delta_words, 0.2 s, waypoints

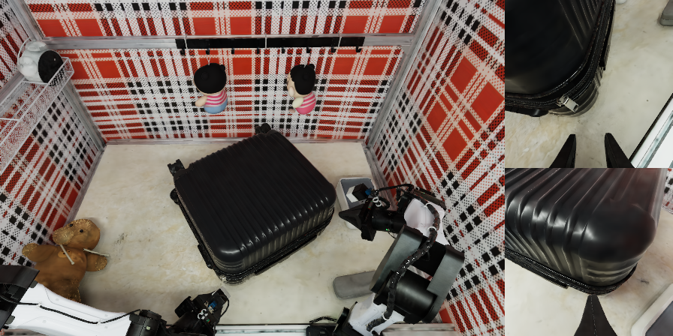R 257 716 414, -73 52 44, 53 3 85, 0. L -97 777 203, 49 54 69, 67 28 -69, 27. Camera 885, 0 77 64, 100 1 0

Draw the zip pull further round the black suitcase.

R left 6 up 1 near 10 tipnear 1 cw 2 tipleft 5 L left 6 up 3 away 14 tipaway 2 ccw 8 tipright 8 open 1
